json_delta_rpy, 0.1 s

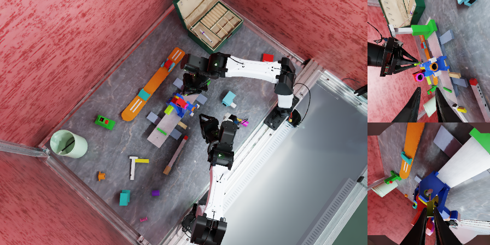R 375 -36 172, 18 48 -86, -70 -55 -45, 11. L 249 14 195, 78 -30 -55, -48 28 -83, 25. Camera 149 255 1323, 13 -16 -98, -77 -64 0

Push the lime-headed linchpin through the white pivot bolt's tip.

{"right": {"position": {"x": 0.1, "y": 0.0, "z": -1.0}, "grip": 0.00}, "left": {"grip": 0.28}}
